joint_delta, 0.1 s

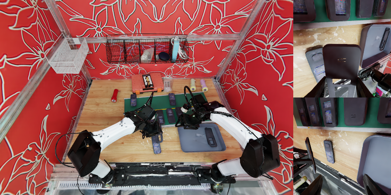R joints 21 85 64 -59 -29 20, 242 -128 132, -1 53 -85, 4 -84 -53, 68. L joints -44 88 60 -36 22 -51, 211 13 108, 2 -55 -84, 4 -83 55, 47. Camera -99 63 864, 61 2 -79, 0 -100 -2

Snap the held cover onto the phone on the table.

R533502531411640505501 L441558574365376443456
